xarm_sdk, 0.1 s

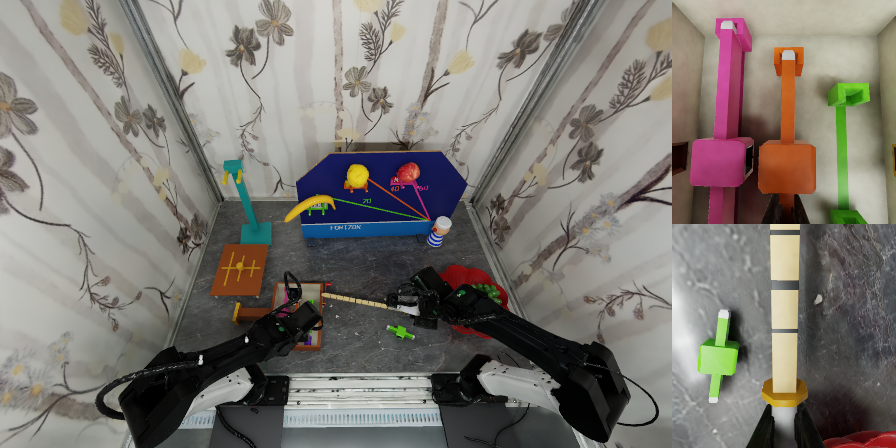R 196 -169 89, 28 16 -95, 95 -20 25, 14. L 180 199 33, 49 1 -87, -3 -100 -2, 8. Camera -119 86 912, 63 -2 -78, -1 -100 1
right.set_servo_cartesian([195.8, -169.0, 89.5, 165.4, -11.9, 81.5])
right.set_gripper_position(122)
left.set_servo_cartesian([180.3, 199.3, 33.1, -178.4, -29.3, -2.3])
left.set_gripper_position(68)

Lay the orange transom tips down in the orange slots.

right.set_servo_cartesian([195.6, -169.1, 89.6, 165.5, -11.9, 81.4])
right.set_gripper_position(0)
left.set_servo_cartesian([184.5, 197.9, 36.9, -179.0, -31.0, -1.5])
left.set_gripper_position(0)
